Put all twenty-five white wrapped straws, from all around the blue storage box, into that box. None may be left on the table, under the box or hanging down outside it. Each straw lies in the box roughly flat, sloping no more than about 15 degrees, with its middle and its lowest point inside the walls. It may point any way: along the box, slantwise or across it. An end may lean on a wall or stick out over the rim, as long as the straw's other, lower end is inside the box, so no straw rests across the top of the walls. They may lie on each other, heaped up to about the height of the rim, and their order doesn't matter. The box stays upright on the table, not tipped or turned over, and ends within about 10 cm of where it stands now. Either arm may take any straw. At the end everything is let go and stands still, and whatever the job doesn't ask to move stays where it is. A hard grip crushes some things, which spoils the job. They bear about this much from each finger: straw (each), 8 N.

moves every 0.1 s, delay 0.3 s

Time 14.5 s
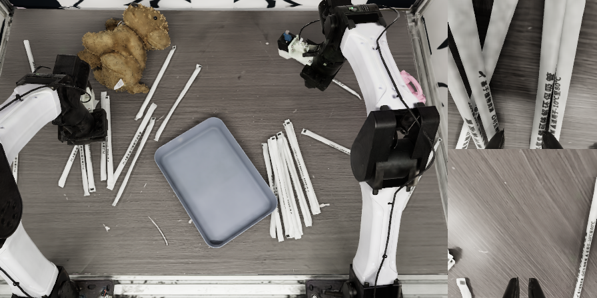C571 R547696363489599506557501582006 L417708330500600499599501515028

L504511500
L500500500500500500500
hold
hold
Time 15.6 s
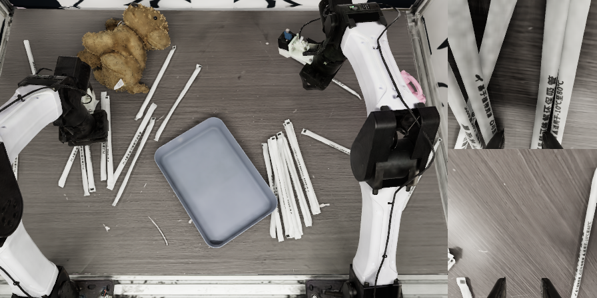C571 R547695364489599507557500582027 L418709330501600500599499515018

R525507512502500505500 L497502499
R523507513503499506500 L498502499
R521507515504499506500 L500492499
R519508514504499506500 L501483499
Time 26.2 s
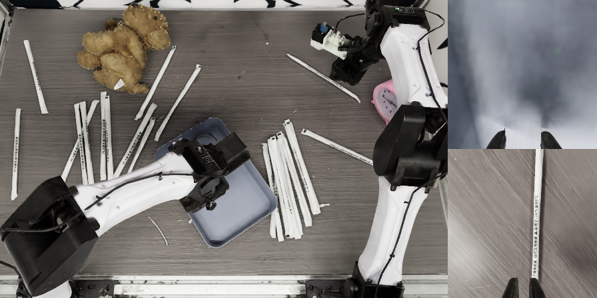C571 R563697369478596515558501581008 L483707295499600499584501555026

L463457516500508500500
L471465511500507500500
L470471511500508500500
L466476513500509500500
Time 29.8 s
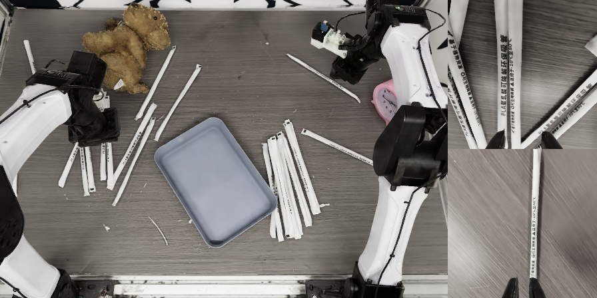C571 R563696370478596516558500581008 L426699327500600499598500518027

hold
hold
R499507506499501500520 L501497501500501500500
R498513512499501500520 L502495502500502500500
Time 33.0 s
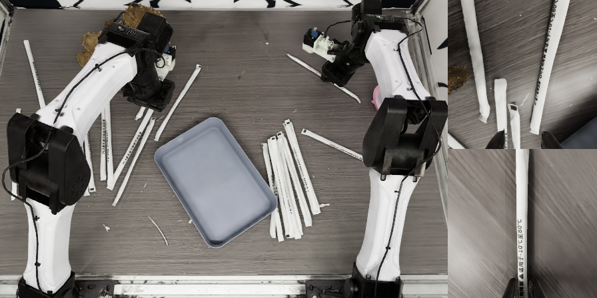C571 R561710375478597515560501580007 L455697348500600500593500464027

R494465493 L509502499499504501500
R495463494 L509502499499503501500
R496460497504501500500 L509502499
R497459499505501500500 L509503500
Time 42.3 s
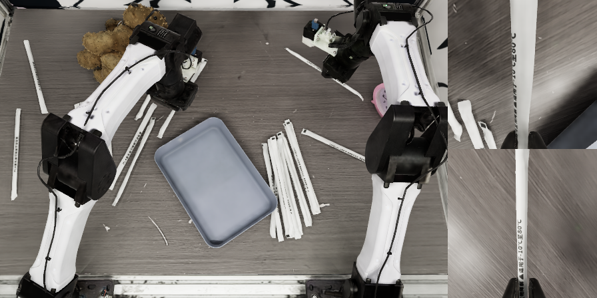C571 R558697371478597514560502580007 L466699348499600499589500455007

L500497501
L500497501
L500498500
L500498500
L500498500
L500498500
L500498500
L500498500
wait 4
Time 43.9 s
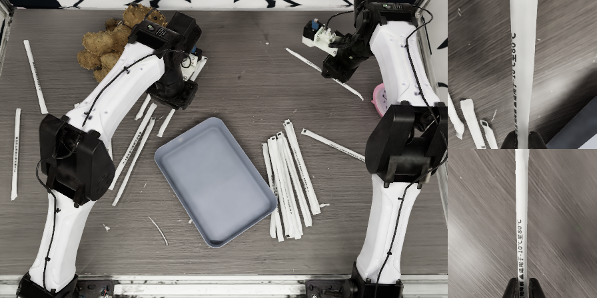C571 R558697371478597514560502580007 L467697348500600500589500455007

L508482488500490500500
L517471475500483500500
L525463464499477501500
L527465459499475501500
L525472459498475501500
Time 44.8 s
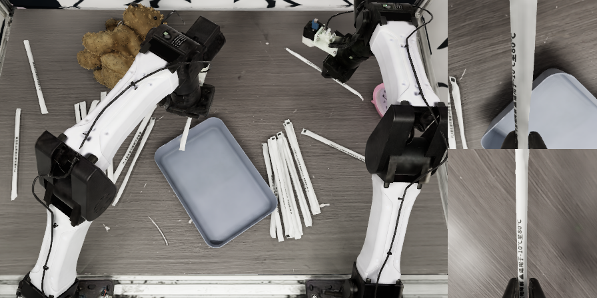C571 R558697371478597514560502580007 L479683335502600502598499480007

L519493463497478502500
L520495463498476502500
L518499465498477502500
L518507465498477502500
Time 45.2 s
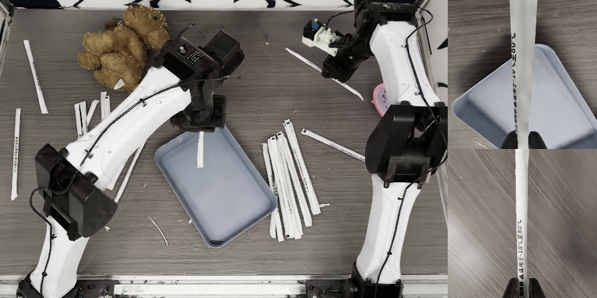C571 R558697371478597514560502580007 L484680326501600501600499498007

L519514468499476502500
L518516473500477501500
L518524478501477500500
L516530482501477500500
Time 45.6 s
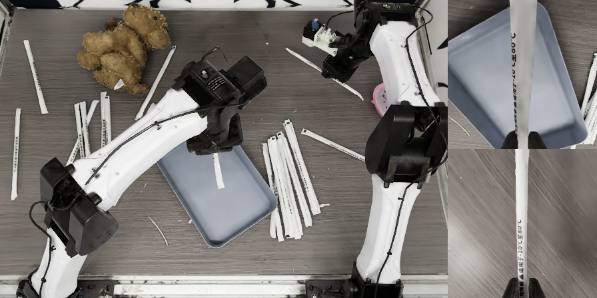C571 R558697371478597514560502580007 L491680312499600499598501519007

L514531487501478499500
L513535492502479499500
L512538494502480498500
L510534496502483498500
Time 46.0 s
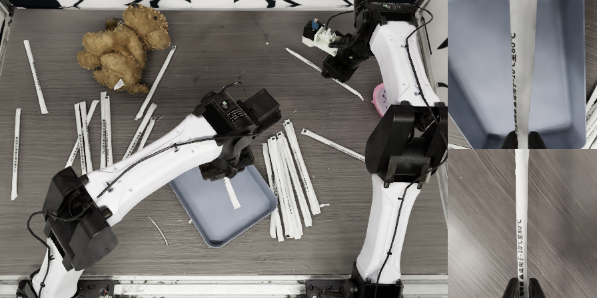C571 R558697371478597514560502580007 L495688305497600498593503536007

L509533499502488498500
L509533501502493498500
L507529500501496499500
L505525499
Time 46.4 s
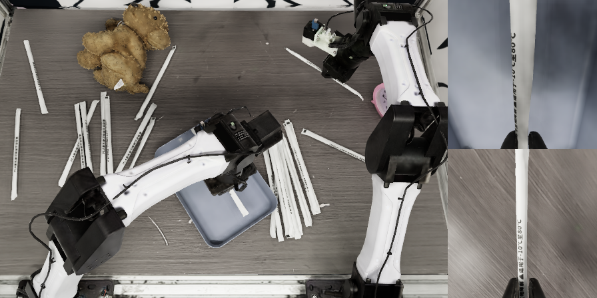C571 R558697371478597514560502580007 L497700302498600498585503553007

L504520499499499501520
L501519498499499502520
L490510498498505503511
L480502499497510504500
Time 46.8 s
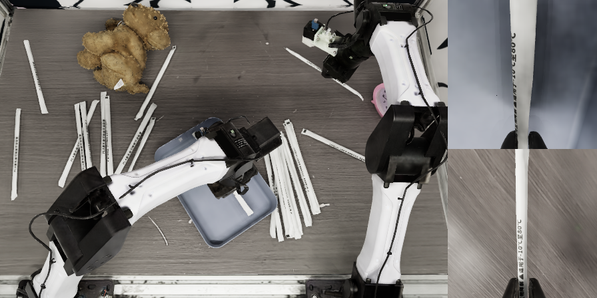C571 R558697371478597514560502580007 L498704302501600501583499555012

L468493502498515504500
L462483506499519502500
L460481508499519502500
L458484508499521502500
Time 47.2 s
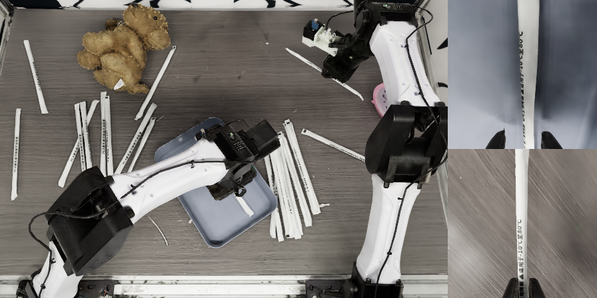C571 R558697371478597514560502580007 L497706302500600500586500551027

L457489506498523503500
L457493503497522504500
L457492505498523503500
L457493505498524503500
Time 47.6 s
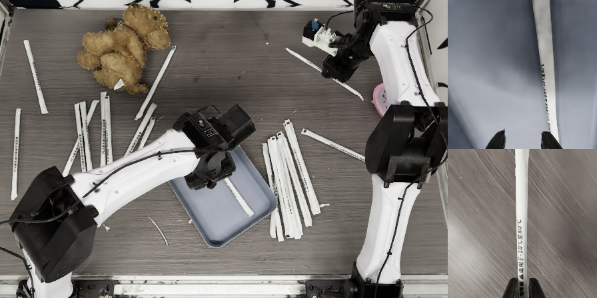C571 R558697371478597514560502580007 L485699305502600502593498537027

L459494504498523503500
L458495506498523503500
L456497505498524503500
L458498504497523503500
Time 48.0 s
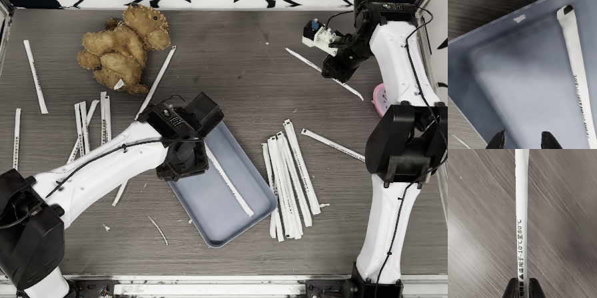C571 R558697371478597514560502580007 L472696308501600501598498519027

L457501505498524503500
L459503505498524502500
L461505504498523502500
L474504504499518501500
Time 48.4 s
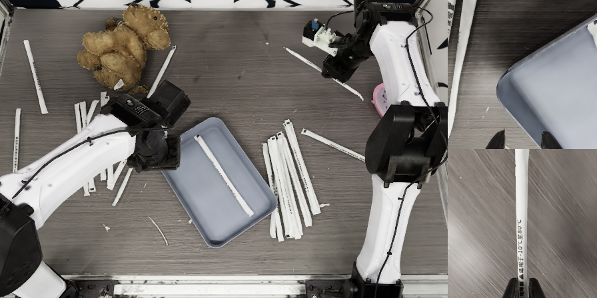C571 R558697371478597514560502580007 L459693311501600501600499500027

L483509504499516501500
L488513503499513501500
L488516503499511501500
L488515504499509501500
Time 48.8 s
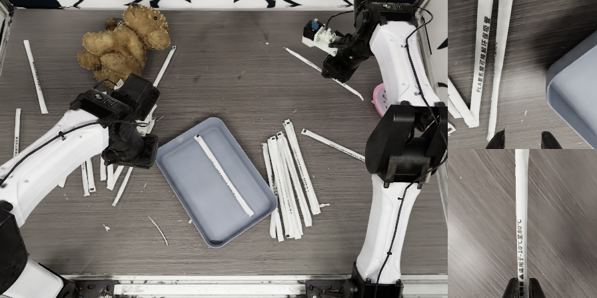C571 R558697371478597514560502580007 L448694313500600500599500484027

L490513505500508501500
L492512505500507501500
L492512504499506501500
L491512503499505501500
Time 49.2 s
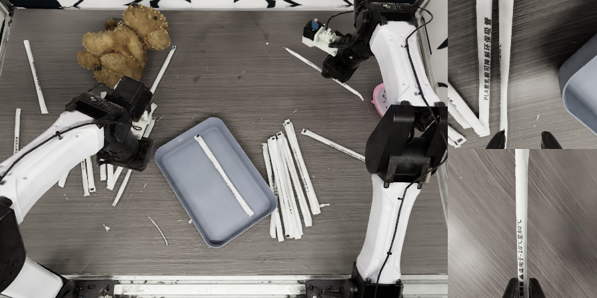C571 R558697371478597514560502580007 L445697313500600499597500474027

L491513503499505501500
L493512501498504501500
L495509502499503501500
L497508502
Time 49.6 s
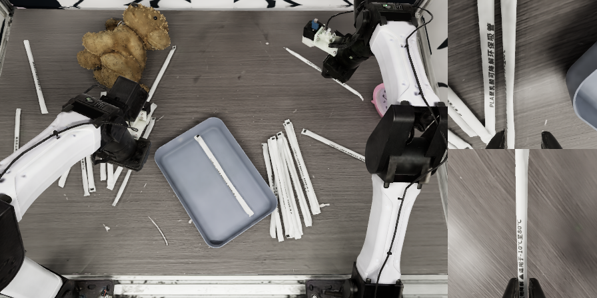C571 R558697371478597514560502580007 L443699314500600500595500470027

L497508501
L497507500
L497506500
L497506499
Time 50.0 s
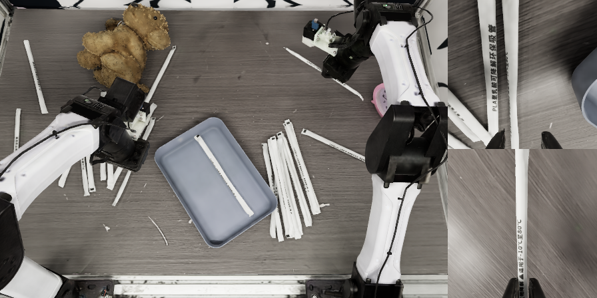C571 R558697371478597514560502580007 L442700314501600501595500467027

L497506499
L498505499
L499504499
L499502499
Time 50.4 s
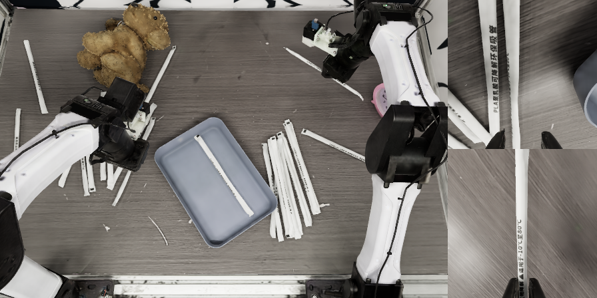C571 R558697371478597514560502580007 L442701315501600501594500467027

hold
hold
hold
hold
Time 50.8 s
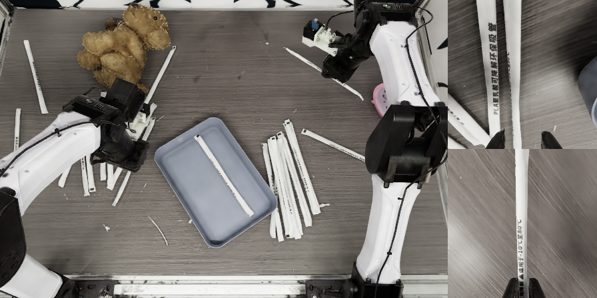C571 R558697371478597514560502580007 L442702314500600500594500467027

R495494495500501500500 L498510500
R491488489500502500500 L495520499499499500500
R482483479500504500500 L496522499
R475474473502505500500 L498518502
R477468480505505499500 L502510504
R477467483507505499500 L502506505
R478474481506507499500 L502505503
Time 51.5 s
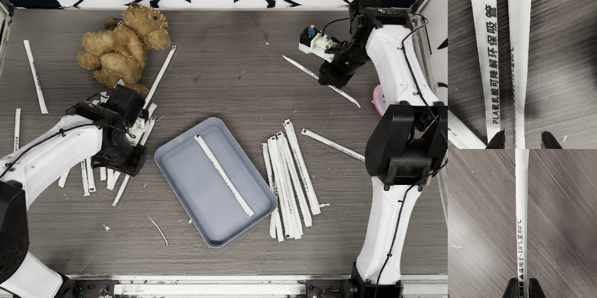C571 R553698363478597508561507579007 L440708313498600497595500468027

R477480473503508499500 L501505502
R483484481503506499500 L501504501
R482482482504507499500 L501503501
R481483480505507499500 L501502501
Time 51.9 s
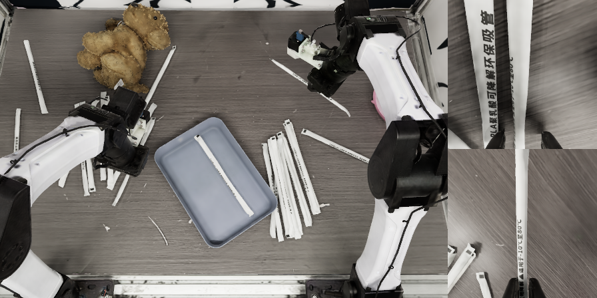C571 R546691357478597511563505577007 L440709314499600499595500467027

R477484472504508499500 L501503500
R481484480504506499500 L500502500
R480484482505507499500
R480487480505508499500
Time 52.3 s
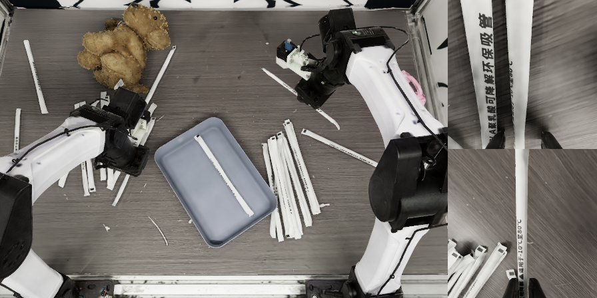C571 R538688347479597511567505574007 L440710314499600499595500467027

R478490471503509499500
R482489479504507499500
R481489481505507500500
R481492480505508500500
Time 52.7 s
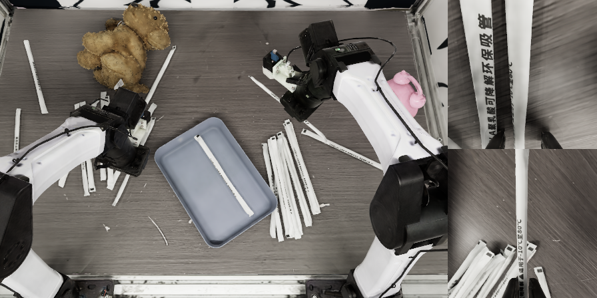C571 R531686340481597513569504572007 L440710314499600499595500467027

R478494473504509499500
R482493480504507500500
R481495481505508500500
R481499480504509500500
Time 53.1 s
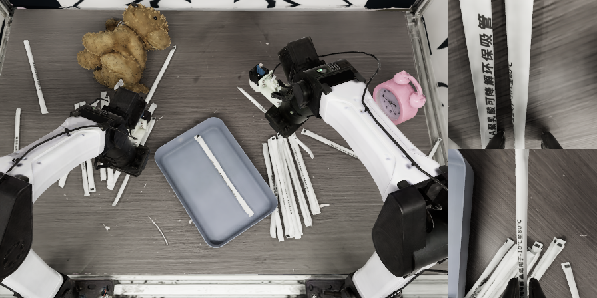C571 R522685330482597514572504569007 L440710314499600499595500467027

R478502474504510500500
R482499481504508500500
R483503484505508501500
R483507484506509501500
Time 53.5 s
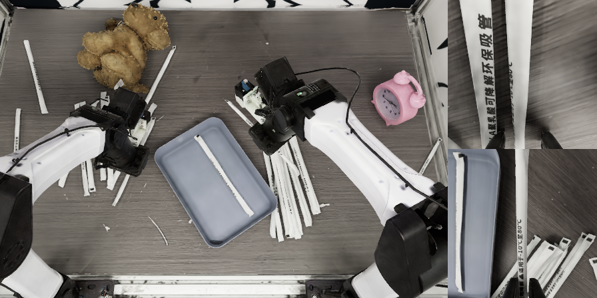C571 R514686321484598514575503566007 L440710314499600499595500467027

R480514479505510500500
R483508485505508501500
R485512491506508502500 L500501499500500500481
R488520494506509502500 L500500500500500500481
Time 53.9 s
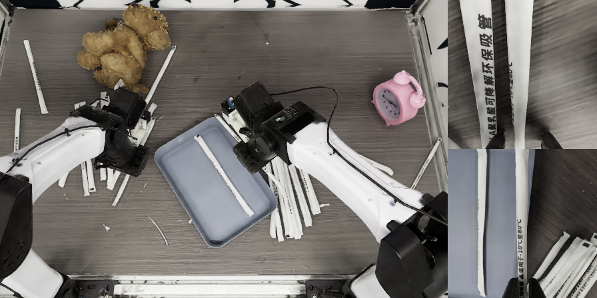C571 R508691312486598514578503563007 L440710314499600499595500467027

R490524494506508501500 L500500499500500500491
R489527496506506502500
R490530501506505502500
R495527506505505501500
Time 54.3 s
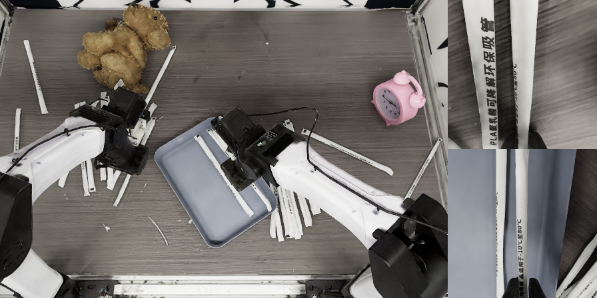C571 R504697306486598515580502559007 L440710314500600499595500468007

R497522507504504500500
R498512507504503501521
R500510505504502500521
R503498503502500499511 L501495498
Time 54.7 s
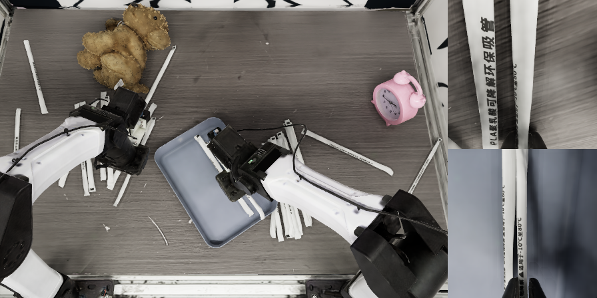C571 R502704305486598517582502557007 L440710314500600499595500468007

R504487504501498498500 L502490498
R513472506500495497500 L506481497
R519458508499492497500 L509472495
R531458510499490497500 L512464497
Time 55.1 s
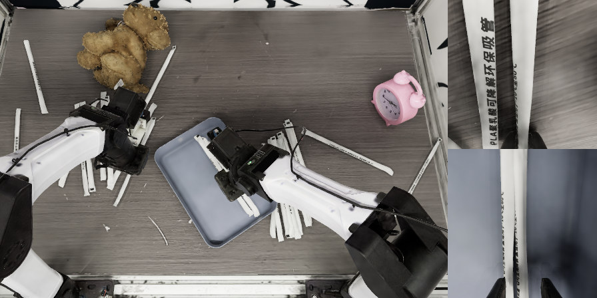C571 R501705305485597518582502557027 L440710314500600499595500468007

R540463508499489497500 L516459500
R544471505497488496500 L517458500503499499500
R533482500497490496500 L513465499503498499500
R531486502498489496500 L508474499502498499500
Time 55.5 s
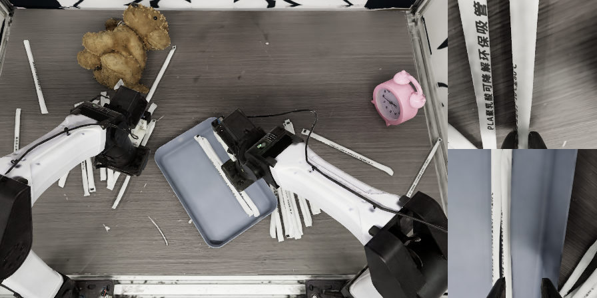C571 R506696309486598516579501561027 L441707313498600496594500467007

R535488504498488497500 L504481499502498499500
R541487507499487497500 L504483502503498498500
R533487508500490498500 L505483504504499498500
R531489506501489498500 L505483505504499498500
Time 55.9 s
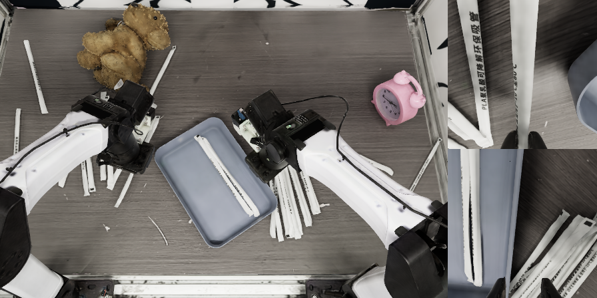C571 R519692311489599509574502567027 L444702312498600495594501467007

R533492507500488498500 L505484505504499498500
R539494508499487498500 L504489503503500499500
R533494507500490498500 L502496500
R531497506500488498500
